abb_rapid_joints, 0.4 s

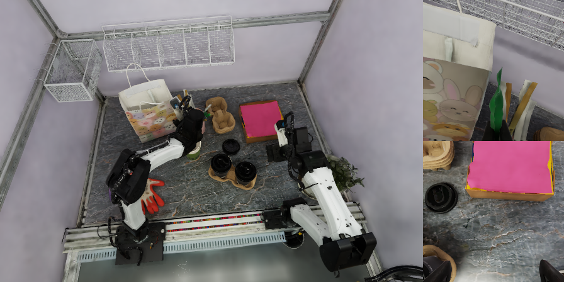R joints 6 49 47 -49 -1 -2, 246 -277 185, 62 8 -78, 13 -99 0, 82. L joints -40 106 69 20 -57 -29, 462 103 219, 93 31 -19, 35 -90 25, 5. Camera -145 6 979, 49 -2 -87, -9 -100 -2
T_ROB_R: MoveAbsJ [5.9,49.3,47.3,-49.5,-1.1,-2.1], vmax, fine, tool0;
T_ROB_R: g_MoveTo 82.4;
T_ROB_L: MoveAbsJ [-39.6,106.2,68.7,20.2,-57.1,-29.3], vmax, fine, tool0;
T_ROB_L: g_MoveTo 4.6;

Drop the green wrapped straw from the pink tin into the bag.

T_ROB_R: g_MoveTo 82.7;
T_ROB_L: MoveAbsJ [-41.0,99.5,73.2,10.4,-60.9,-23.8], vmax, fine, tool0;
T_ROB_L: g_MoveTo 2.3;
